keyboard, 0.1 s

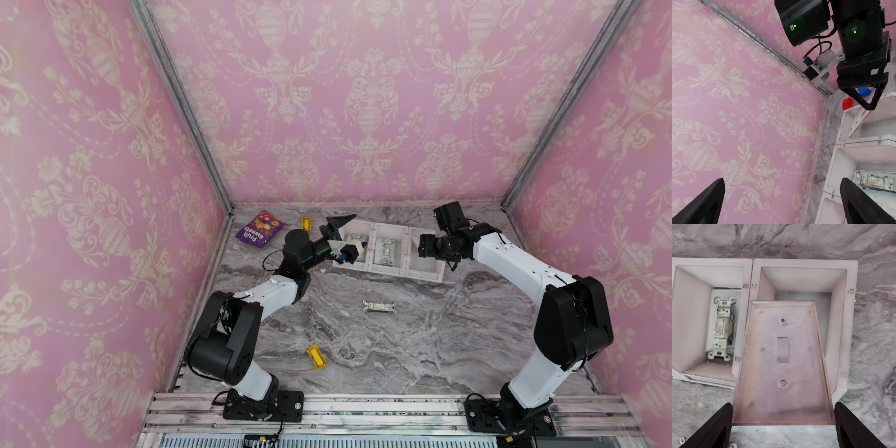R 273 748 531, -9 87 48, 99 15 -8, 70. L 40 619 510, 85 -5 52, 33 82 -46, 80. Camera 897, -2 76 65, 100 3 0

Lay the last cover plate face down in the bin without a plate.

R> d1 f2 w4 e1 l1 x22 L> a5 f6 w5 k4 q2 l1 x1
